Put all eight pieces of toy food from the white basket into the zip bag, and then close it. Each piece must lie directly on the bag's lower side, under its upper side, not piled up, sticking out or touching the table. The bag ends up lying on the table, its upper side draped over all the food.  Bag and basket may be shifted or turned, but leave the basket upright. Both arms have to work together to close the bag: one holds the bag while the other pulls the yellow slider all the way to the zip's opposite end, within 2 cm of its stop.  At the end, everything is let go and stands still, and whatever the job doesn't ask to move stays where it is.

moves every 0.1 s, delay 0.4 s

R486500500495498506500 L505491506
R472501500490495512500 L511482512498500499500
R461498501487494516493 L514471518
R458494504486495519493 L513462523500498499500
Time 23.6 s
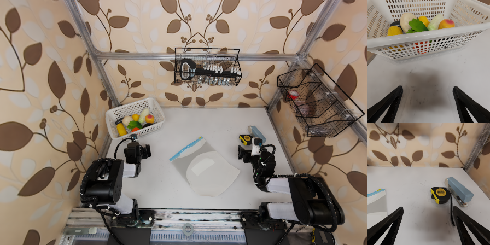C552 R587700366497530595600501503094 L431714372486558580598500518093

R457498503482497519492 L511463520499496499495
R457502500479498519500 L511469516497496499495
R457502499478500518494 L510471514496495499495
R459503499477502517500 L509470514496495499500
R473504499482503512500 L504477509498495500500
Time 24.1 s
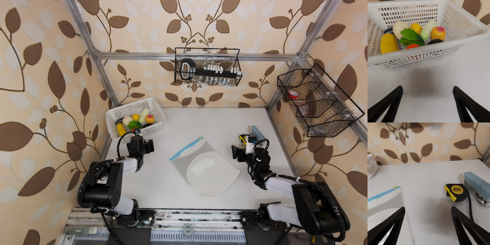C552 R573700366482541589598518512085 L438706379489559580599498515091

R474506499481505510500 L504480511498495500500
R470505498480505510500 L505483512497494501500
R473501501484504508500 L505483513498495501500
R470499501483505508492 L505482518498495501500
R469501500481506508492 L504486518497494501500
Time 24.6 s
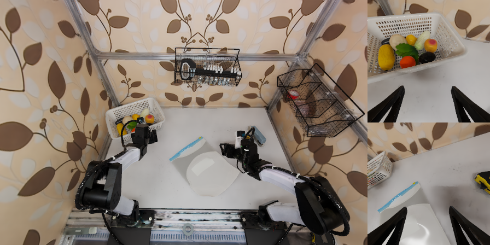C552 R557701366470556577592538508079 L443696384489562578599497516087

R472501500483506506500 L503489516497494501500
R468500499483506506495 L504489519498494501495
R468501498481508505495 L503490521498494501495
R472501499483508504500 L502491520499494501500
R469500499482509503500 L502492522499493501500
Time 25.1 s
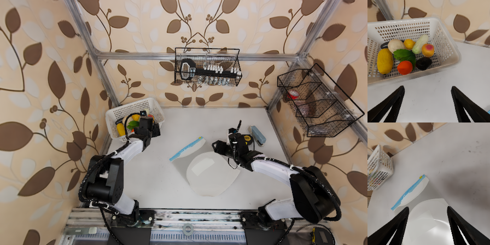C552 R542701367465568564588548498072 L448690392487564576598497519087

R469502497481510502500 L502493523499493501500
R472502498483509501500 L501493522500493501500
R470502497482511500492 L501494523500493501500
R470503496481512498492 L501495524499493502500
R473502497483511498495 L501494523499493502500
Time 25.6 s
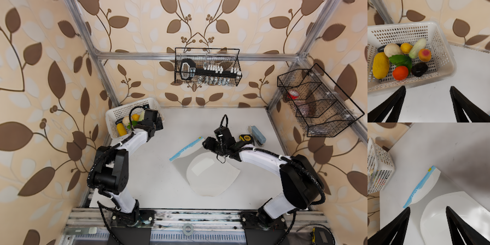C552 R528702367463578551584551482067 L451689400484566573597497524082

R472505494483513497495 L501495524499493502500
R473509493481515495495 L501497524499492502500
R478508495484513495500 L500497520500493502500
R477512494483514493495 L500497522499493502494
R479516492482517492500 L500497524499492502494
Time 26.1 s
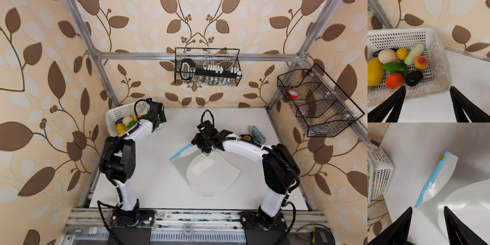C552 R513702368466586539581548465057 L453688410480567572596498528082

R485513494486514492500 L499495521500493502500
R487518490486514491500 L500497519499493502500
R492519489486515490500 L499499516498493503500
R489517495487515491500 L500497520499493503500
R497514493490511492500 L498499511499494503500
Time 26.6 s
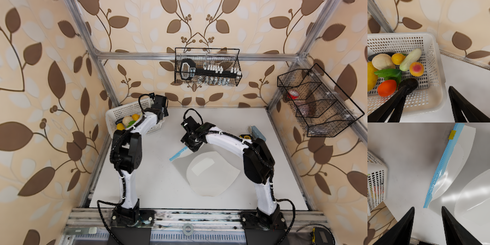C552 R498705370472592527575539446051 L456687421477567571594497534077

R502513490491510491492 L497500507498495503500
R504512490492509491492 L496499506498495503500
R500511494494509492495 L497497509500495502500
R501513493494507492500 L497498507500495502500
R504512492494507492500 L497500505499495503500
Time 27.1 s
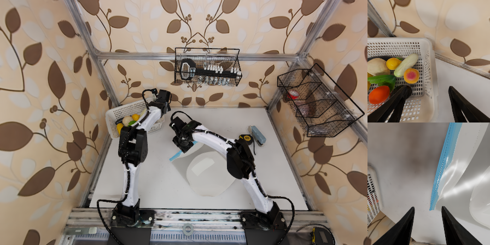C552 R492711369480596518569527432047 L458688427473568568593498538077

R505510493495506492500 L497499506499496503500
R504509493495506492500 L497498506499496503500
R504509493495505492500 L497499505499496503500
R505509493496504492500 L496499503499496503500
R510508491496503492500 L496499500500497503500
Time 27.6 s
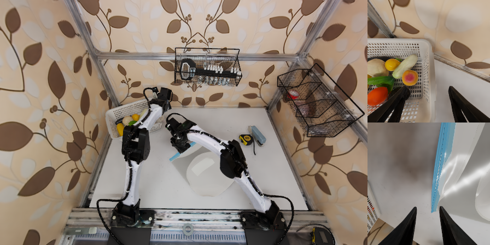C552 R489714369483598514564522426042 L459687431472568568592498540077

R512506491497502493500 L495500499500497503500
R511503493498502494500 L495499499500497502500
R510503494498502494500 L496499499500497502500
R509502495499501494500 L496499499500497502500
R508501496499501495500 L496499499500498502500
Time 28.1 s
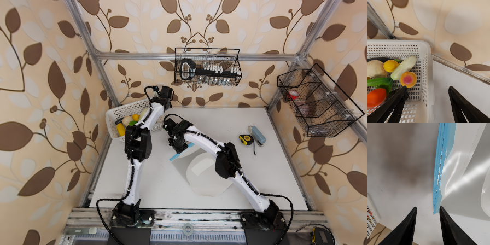C552 R487716369486598512562518423042 L459687433471568567591499541077

R505502497500500497500 L498498500
R503503498
R501503499
hold
hold
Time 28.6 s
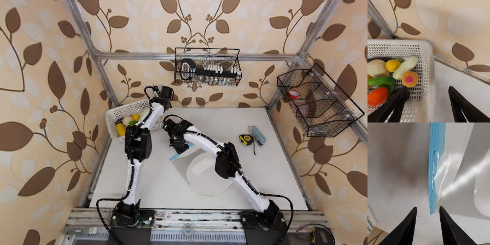C552 R489716367490599511561515422042 L458687432468568566590500543077

hold
R499502503500500501495
R498504505501500501495
R498504506
R498506508501500502494
R498508509502500502495
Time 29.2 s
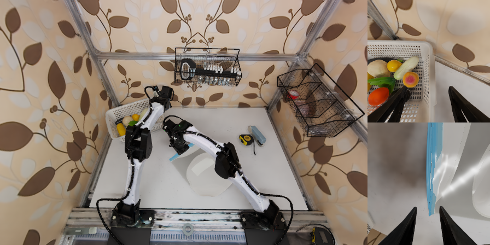C552 R490717367491599511562514422040 L458687432468567566590501543077

R498507509
R498507509502500501495
R497504512502500502495
R497505511
R497505512503500503494
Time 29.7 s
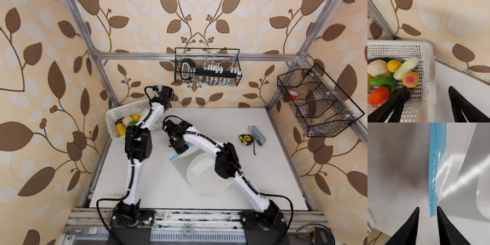C552 R489718368490599512561515423033 L458687432468567566590501543077

R498503514503500503494
R499501514503500503500
R498498515504500503495
R498500516504500503495
R499501515503499503500
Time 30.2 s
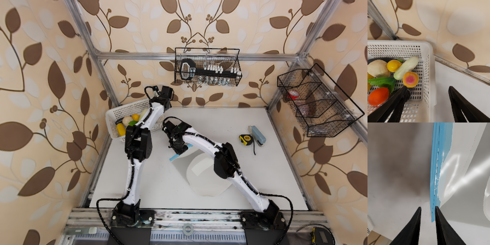C552 R488722369490599513561516423022 L458687432468567566590501543077

R499503515503499503495
R500505516503499503495
R500506514502499502500
R500508513502499501495
R500508513502499502495
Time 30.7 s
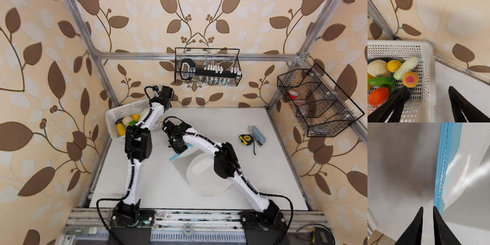C552 R487721372487598515561520423016 L458687432468567566590501543077

R498504514503499502500
R498502513503499503500
R500505511502499502500
R500506510
R502509509
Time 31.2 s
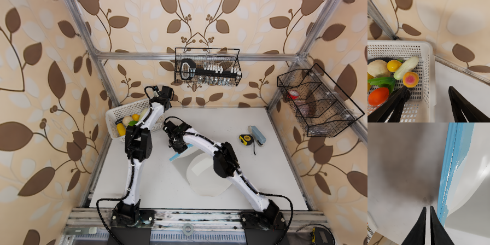C552 R486724374486598517560522423007 L458687432468567566590501543077

R502509508
R503510507
R503510507
R503510507
R502508508
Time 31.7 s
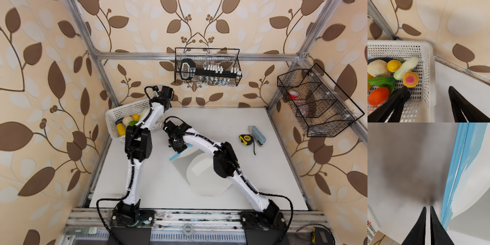C552 R486725375485597518560523424007 L458687432468567566590501543077

R500500500500500500500
hold
hold
R502500502
R505500498
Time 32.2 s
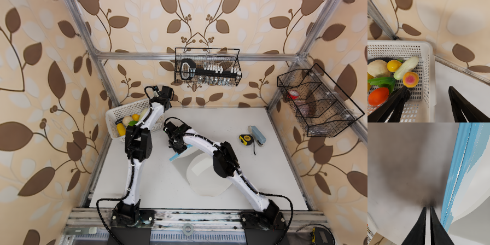C552 R486726375485597518560523424007 L458687432468567566590501543077

R508499494498500498500
R512499488496500497500
R516499484495500496500
R521499478493500495500
R522499475493500494500
R519499476493500495500
R518499476493500495500
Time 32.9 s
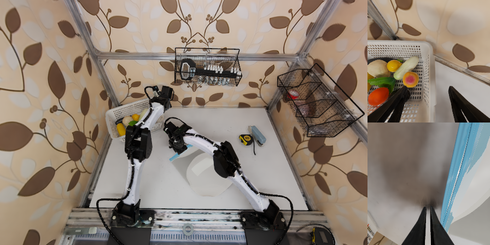C552 R487726374485597518560523424007 L458687432468567566590501543077

R515499479493500496500
R513499480493500496500
R509490483494500497508
R508482485495499497508
R509477483492499495532
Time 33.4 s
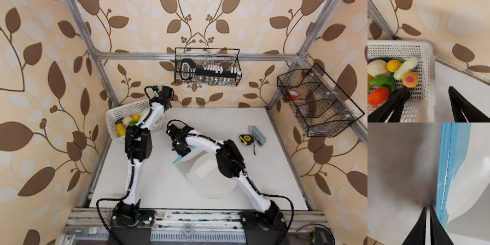C552 R493726368490599513561516422006 L458687432468568566590501543077

R508473484490499494528
R505474486490499495514
R508487483488499493500
R512501481487499492500
R510505483489500494500
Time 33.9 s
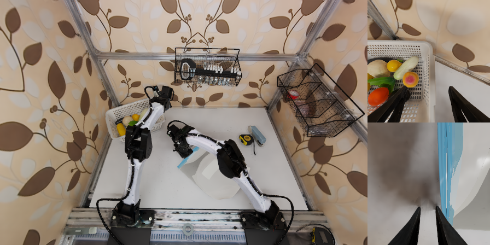C552 R496721365495600508561509421041 L458687432468568566590501543077

R507503486492500496500
R504499490495500498500
R500498494497500500500
R499499495
R499500496
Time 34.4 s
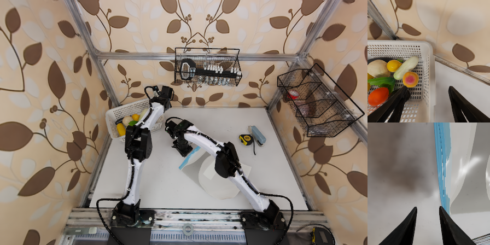C552 R497719362501600500561500421041 L458687432468568566590501543077

R498500497
R499500499
hold
hold
hold
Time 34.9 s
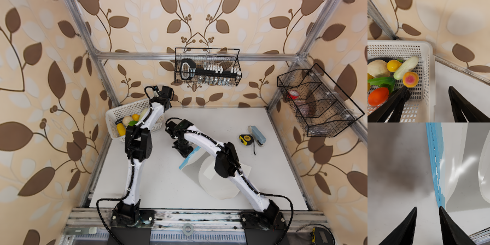C552 R497718361501600498561498421041 L458687432468568566590501543077

R508501506500496500500
R517502513501492500500
R523503517501489501500
R524497521502488502500
R518483525505489505500
R508475521507491507500
R506476515506492506500
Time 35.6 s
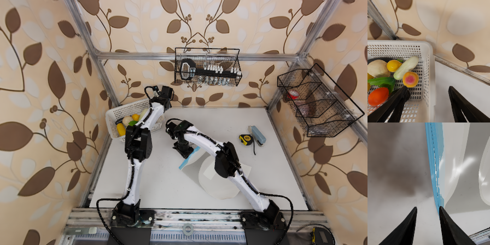C552 R501724360505600494565492425041 L458687432468568566590501543077

R507480512505493505500
R508483513505493504500
R510483514504494504500
R510482515505494504500
R509481514505495504500
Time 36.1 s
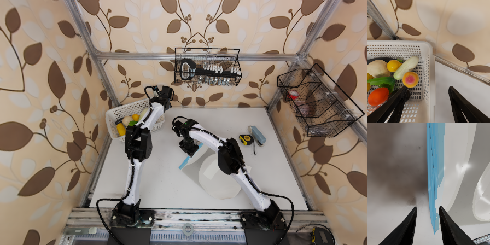C552 R506724365503600495572494430041 L458687432468568566590501543077

R508481512504495504500
R505480510505496504500
R504480509504497503500
R502480507504498503500
R502480507504498503500
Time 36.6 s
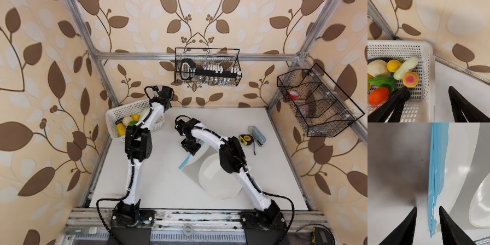C552 R509725367503600495575494434041 L458687432468568566590501543077

R502480507504499503500
R502480507504499503500
R502481507504499503500
R502486505503500502500
R501495503
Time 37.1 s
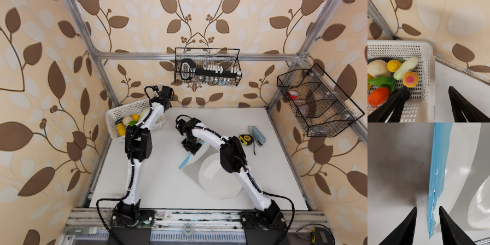C552 R509725368502600495576495436041 L458687432468568566590501543077

R501503500
R501506499
R501506499
R501506499
R500505499
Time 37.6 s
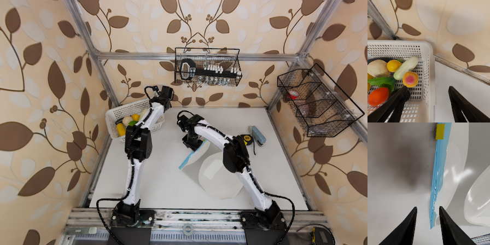C552 R510718370499600499577500436041 L458687432468568566590501543077

R500505500
R500504500
R500504500
R500503500
R500503500
R500503500
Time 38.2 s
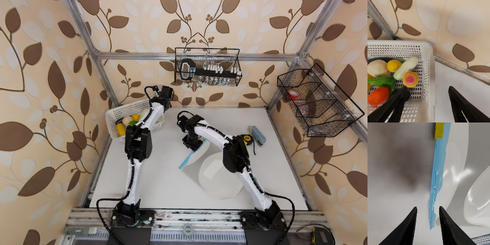C552 R510719370499600499577500436041 L458687432468568566590501543077

R500503500
R500502499
R500502499
R500502499
R500502500
R499505498500500500494
R498507497500500500494
R498507497
R497505498
R496505497
R496504497
R495504495
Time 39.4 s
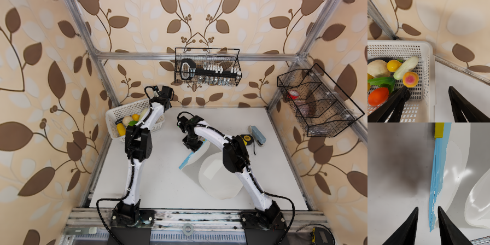C552 R510721369500600498577499436036 L458687432468568566590501543077

R494503496
R495503496
R496503496
R496503498
R497503498
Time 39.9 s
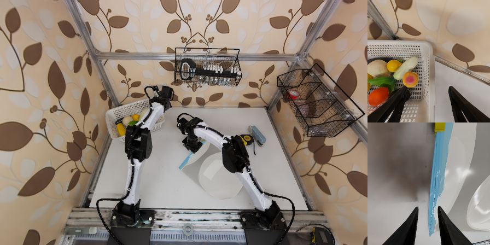C552 R510723369500600498577499436036 L458687432468568566590501543077

R497503499
R497503499
R497504498
R497505498
R500500500
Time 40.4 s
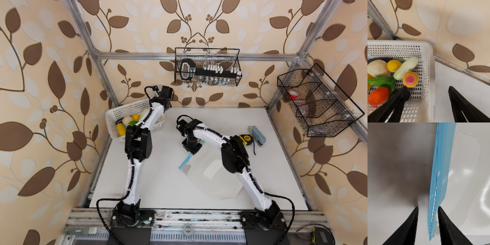C552 R509726368500600498577499436036 L458687432468568566590500543077

R500500500
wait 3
R499499501
R499499501501500501464
R499499501501500501464
R497499502501500501486
R498499501
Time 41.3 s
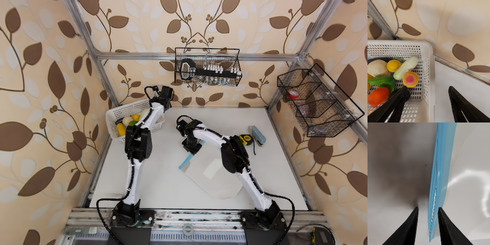C552 R509726369500600499577499436036 L458687432468568566590500543077

R498499501
R498499501
R498499501
R498499501
R498499501
